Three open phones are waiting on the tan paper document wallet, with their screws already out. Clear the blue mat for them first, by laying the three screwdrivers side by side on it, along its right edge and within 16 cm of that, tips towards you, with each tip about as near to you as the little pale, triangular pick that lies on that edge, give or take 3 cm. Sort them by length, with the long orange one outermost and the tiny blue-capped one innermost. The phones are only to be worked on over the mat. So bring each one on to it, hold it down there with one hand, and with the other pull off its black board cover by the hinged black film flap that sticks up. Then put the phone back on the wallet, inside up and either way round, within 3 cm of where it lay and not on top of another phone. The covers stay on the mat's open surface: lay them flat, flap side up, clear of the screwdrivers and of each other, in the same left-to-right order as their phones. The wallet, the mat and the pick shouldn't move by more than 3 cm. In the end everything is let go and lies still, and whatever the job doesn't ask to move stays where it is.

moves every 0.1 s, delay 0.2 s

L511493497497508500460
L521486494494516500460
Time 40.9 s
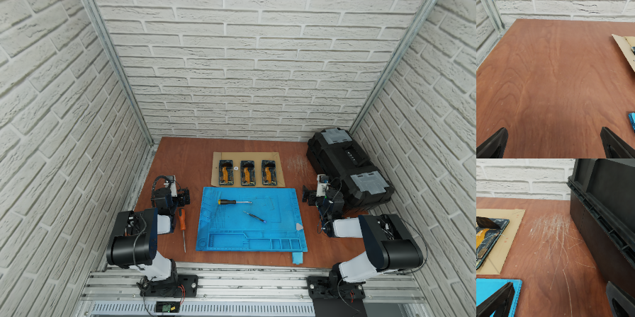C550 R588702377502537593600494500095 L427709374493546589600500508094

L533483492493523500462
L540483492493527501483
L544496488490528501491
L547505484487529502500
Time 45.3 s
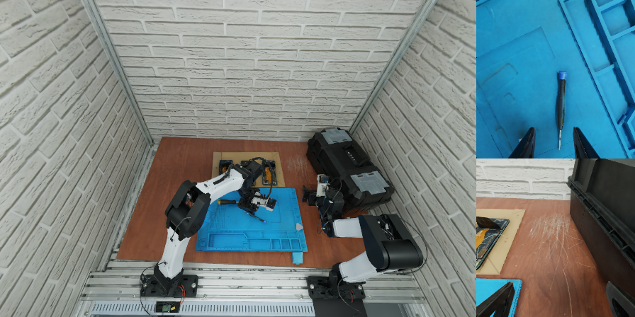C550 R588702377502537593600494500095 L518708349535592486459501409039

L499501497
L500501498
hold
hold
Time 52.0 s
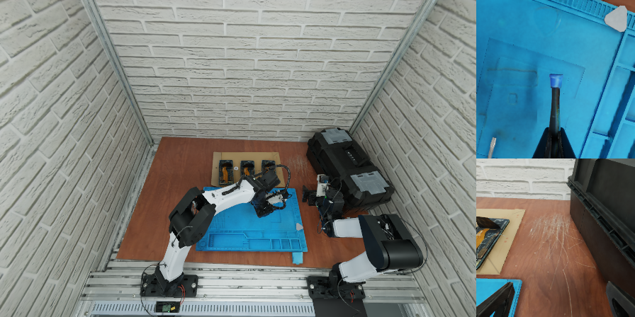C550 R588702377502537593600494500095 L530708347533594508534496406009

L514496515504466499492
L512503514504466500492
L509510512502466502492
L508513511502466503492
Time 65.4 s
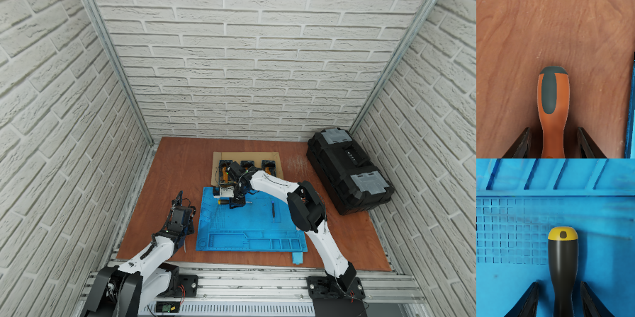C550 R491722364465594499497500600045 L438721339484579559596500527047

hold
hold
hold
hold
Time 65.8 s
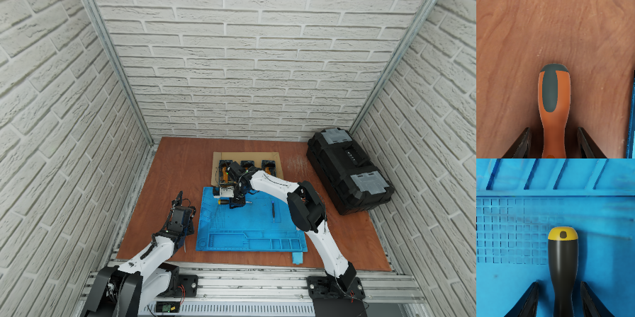C550 R491722364465594499497500600045 L438721339484580558596500527047

R498504501 L500503500501500500500
R496507502501500502500 L500505501
R496507502 L500505501
R497507502 L500505500
R496507502 L499505499
R497507502 L499505498
R496507502501500501460 L499505497500501500460
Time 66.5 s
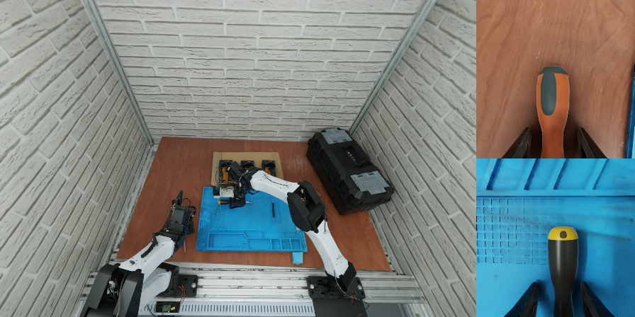C550 R491722364465594499497500600045 L438721339484579559596500527047

R496507502501500501460 L499505497500501500460
R498508503501500500477 L499505497500501500471
R499507502500500500482 L500504497499501500480
R499507502500500500482 L500504496499500500480
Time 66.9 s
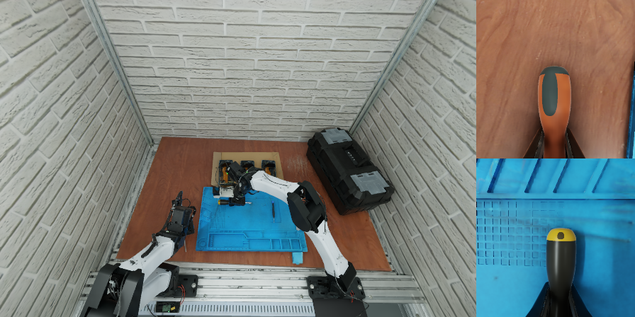C550 R490722364464593499497500600019 L438721340484579560596500527020

R499507502500500500482 L500504496498500500480
R499507502 L500504496
R498507502 L500504496
R499492502500501500490 L499498496
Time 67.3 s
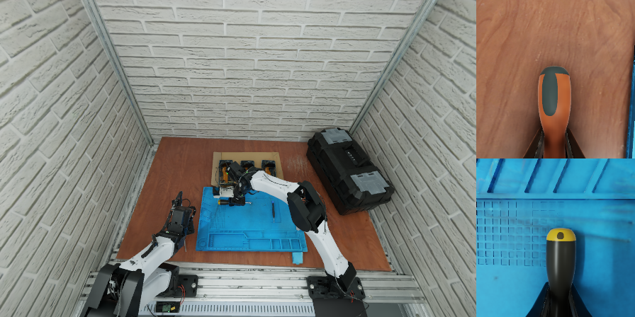C550 R490722364464593499497500600019 L438721340484578560596499526020

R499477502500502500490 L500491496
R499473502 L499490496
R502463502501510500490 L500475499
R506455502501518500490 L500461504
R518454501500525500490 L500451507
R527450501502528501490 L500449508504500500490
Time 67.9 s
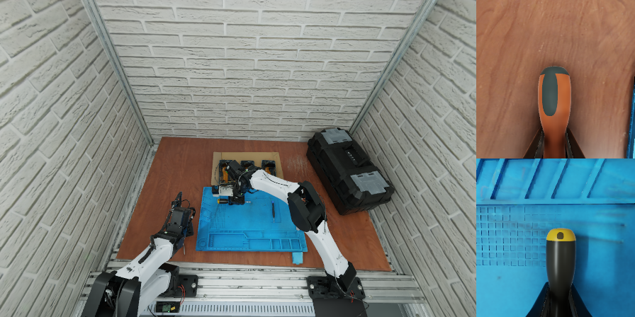C550 R490720364465594500500501600019 L438720337484581557597501526020

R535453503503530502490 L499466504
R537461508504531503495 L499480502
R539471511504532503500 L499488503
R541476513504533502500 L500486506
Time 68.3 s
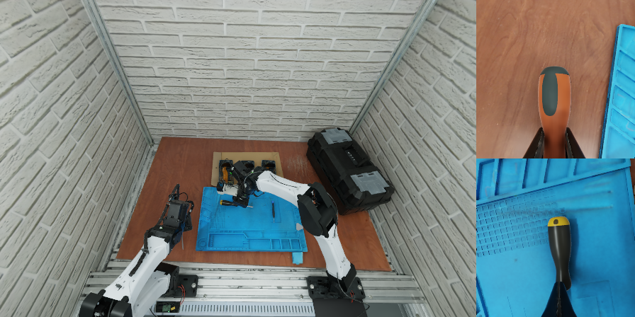C550 R497714361468595505522502597000 L438709338485580558597500526020

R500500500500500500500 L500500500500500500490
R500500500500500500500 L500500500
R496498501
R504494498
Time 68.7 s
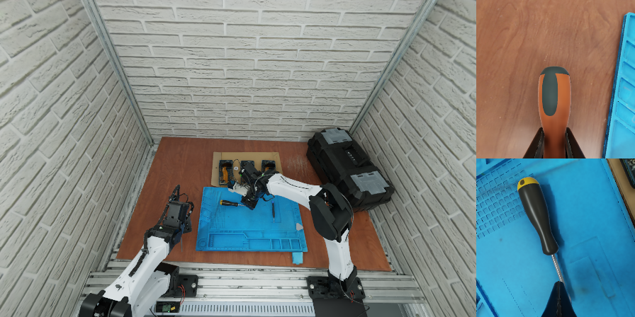C550 R506715361471595511541502591000 L438710336484582555597501526020

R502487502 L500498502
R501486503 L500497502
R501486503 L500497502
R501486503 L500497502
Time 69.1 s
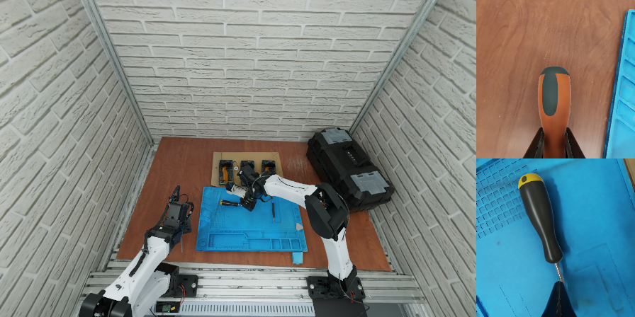C550 R505717360472596509539503592000 L438710336484582555597502525020

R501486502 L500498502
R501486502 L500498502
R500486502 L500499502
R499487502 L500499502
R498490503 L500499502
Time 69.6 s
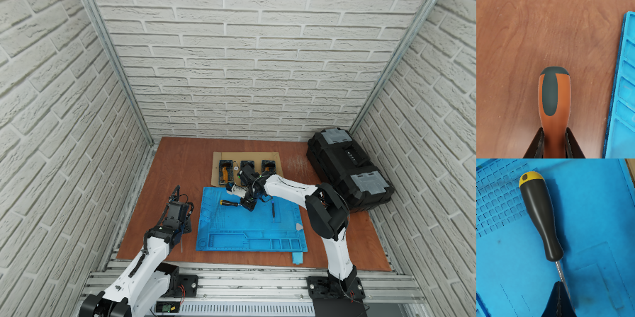C550 R506717360472596509539503592000 L438710336484582555597501525020

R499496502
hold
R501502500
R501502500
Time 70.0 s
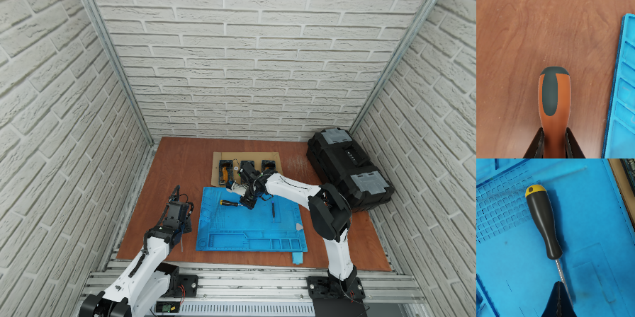C550 R505713360470595510539502592000 L438710336485582556597501525020

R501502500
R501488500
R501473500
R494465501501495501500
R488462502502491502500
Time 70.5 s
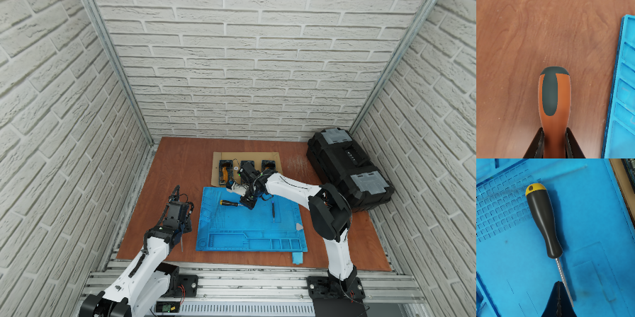C550 R505712360471595510539502592000 L438710337485581556597501525020

R484478500502486502500
R483495498502484500500
R484511496500484499500
R489519495499488497500
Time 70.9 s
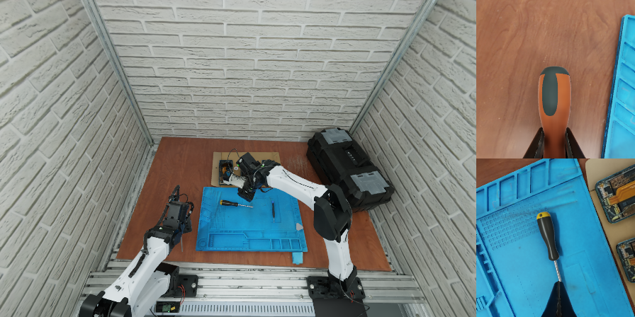C550 R501699363465593513534500594000 L438710337485581556597501525020

R489524494498489497540
R489523494498489498540
R487521495499489499530
R487521496499490499505
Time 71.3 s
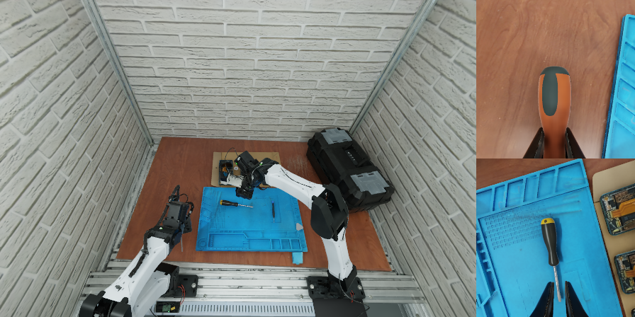C550 R499699364464593511526499597014 L438710337484581556597501526020

R486520496500490499500
R485520497500490500500
R487518497500491500500
R489517498500493500500
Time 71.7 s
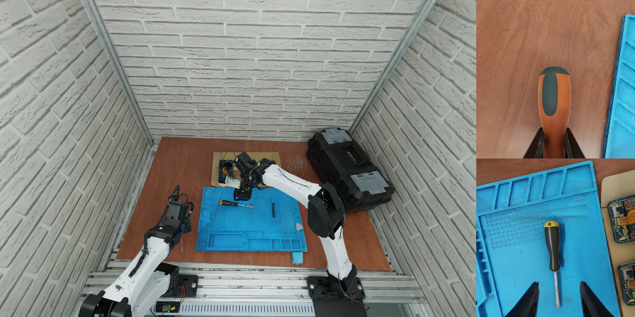C550 R497702364463593508518499598044 L438710337484581556597501526020

R491515498500495499500
R491514498500496499500
R492514498499497499500
R493515497499497499500
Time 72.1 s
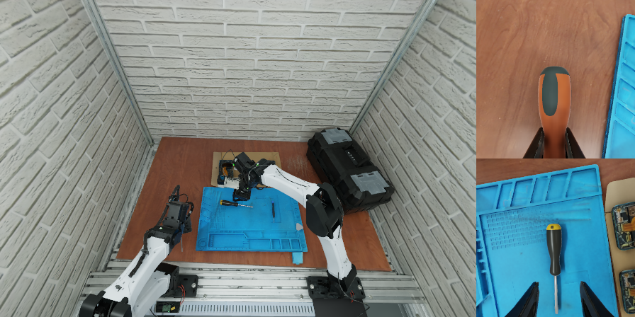C550 R496702364462592507514498599044 L438710337484581556597501526020

R494514497499497499500
R497509498
R499503499
hold
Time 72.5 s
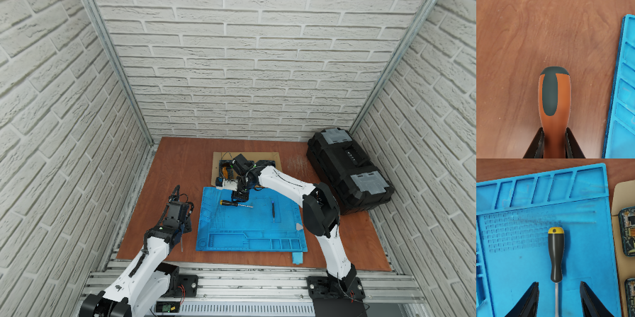C550 R494705363463593506512499599044 L438710337484581556597501526020

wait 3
R500510499499501499500
R500519498499502499500
R499528497499503498500
R499534496498504498500
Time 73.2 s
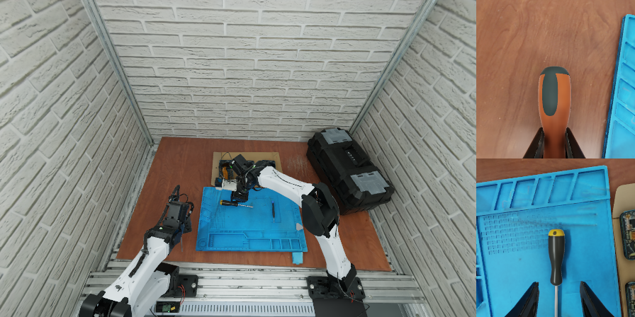C550 R493706363462592506511498599044 L438710337484581556597501526020

R498531499499504499500
R499528501500504499500
R499525503501503499500
R499524504
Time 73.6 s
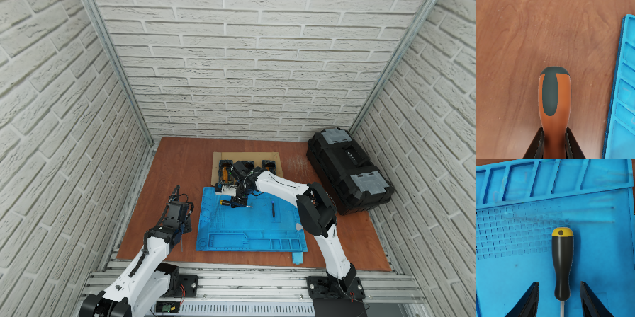C550 R493715361464593504512500599044 L438710337484581556597501526020

R500518503
R501512502
R502507502
R502505501
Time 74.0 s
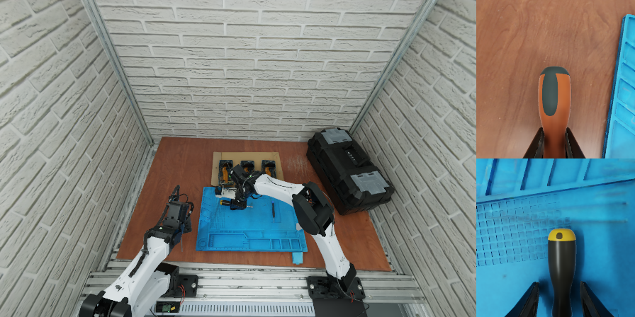C550 R492721362463593505512500599044 L438710337484581556597501526020

R503505501500503498500
R503505500
R502504500499502499460
R502503500499501499460
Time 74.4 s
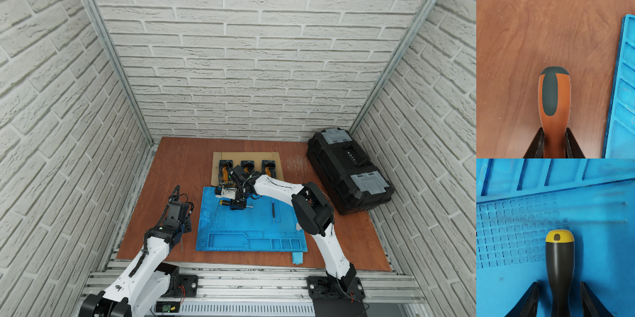C550 R492721362463593506513499599044 L438710337484581556597501526020

R502503501500500499478
R502503501500500499483
R502503501500500499483
R502503501500500499483
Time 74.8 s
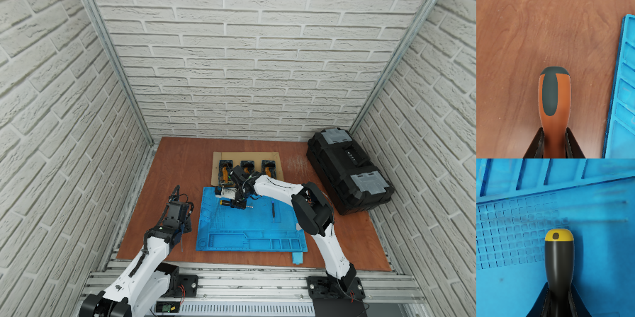C550 R492722362463593506514499599018 L438710337484581556597501526020

R502502500
R502502501
R502485500500502499490
R502468500
R505456500500511500490
R505446501500517501490
R514445501501523503490
R520443502503525505490
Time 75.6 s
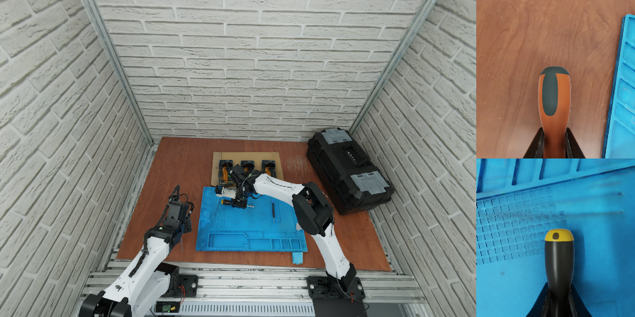C550 R495720362468595506519500598019 L438710337484581556597501526020

R528450502504527506490
R534461503504528506490
R536471506504528506490
R536474510505529506490
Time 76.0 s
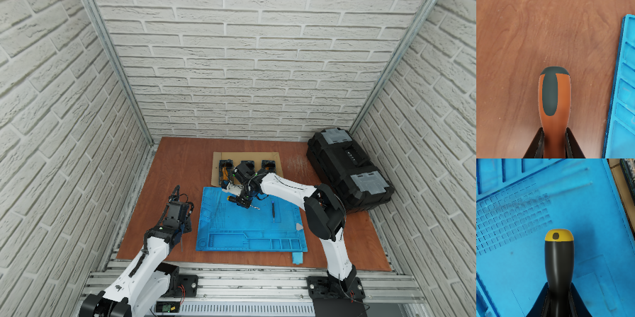C550 R502712360473595512541500591019 L438710337484581556597501526020

R534472511507529507490
R532470512508528507490
R532469512508528507490
R532470513508528507490
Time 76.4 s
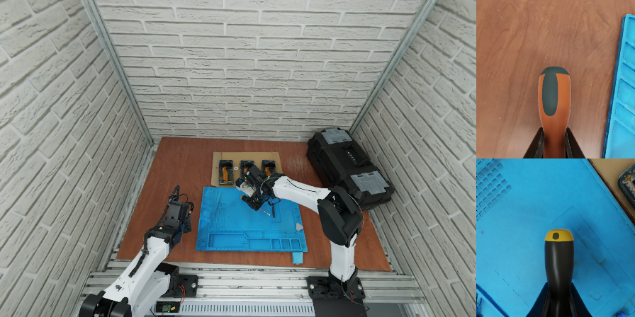C550 R516713359480596518564499577019 L438710337484581556597501526020

R534473511507528507490
R535475510507528506490
R536475510507528506490
R535475510508528506490
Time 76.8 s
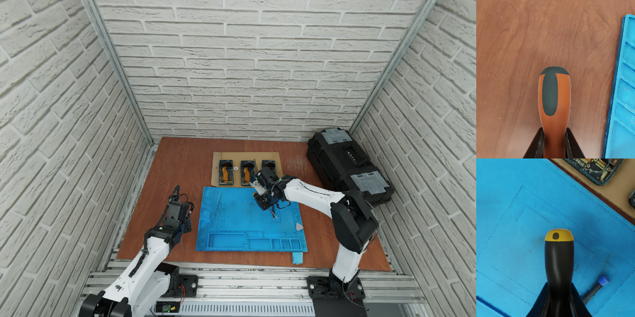C550 R529711360486596525582498557019 L438710337484581556597501526020

R536477509508528505490
R536480509508528505490
R529489509508527505490
R522496509507525504490
